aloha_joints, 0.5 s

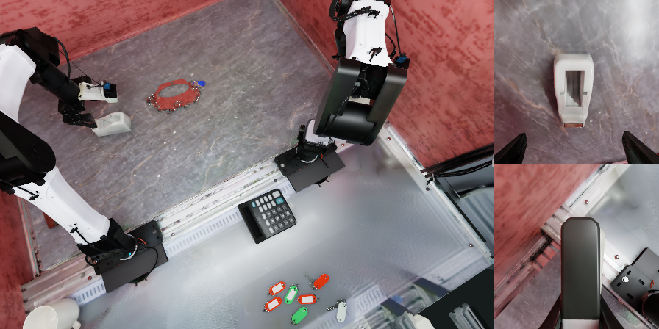R joints -43 70 58 -82 29 95, 63 -474 159, -38 -32 -87, -67 74 2, 26. L joints -10 122 109 -78 0 95, 401 227 108, -1 1 -100, -96 28 1, 90. Camera -142 -30 714, 27 -12 -95, -47 -88 -2
[-0.182, 2.130, 1.908, -1.355, 0.004, 1.666, 0.93, -0.742, 1.215, 1.005, -1.434, 0.503, 1.665, 0.27]

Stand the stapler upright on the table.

[-0.182, 2.130, 1.908, -1.355, 0.004, 1.666, 0.93, -0.497, 1.297, 1.078, -1.400, 0.492, 1.656, 0.00]
